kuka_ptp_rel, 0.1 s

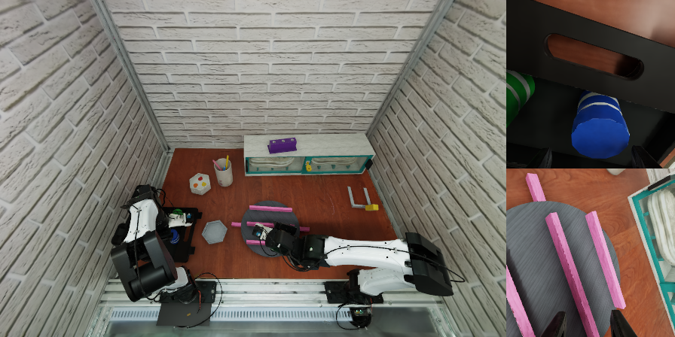R joints 73 78 46 -21 37 -16, 193 -16 128, 71 28 -64, 70 -35 62, 33. L joints 28 80 53 -61 -1 103, 202 409 76, 2 3 -100, -97 -26 -3, 63. Camera -117 65 879, 63 0 -78, 0 -100 0

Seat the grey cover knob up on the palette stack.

R: PTP_REL {A1 0.62, A2 1.61, A3 0.18, A4 2.23, A5 0.06, A6 -2.61}
R: GRIP(32.6)
L: PTP_REL {A1 0.08, A2 0.03, A3 0.01, A4 0.04, A5 0.00, A6 0.07}
L: GRIP(64.0)
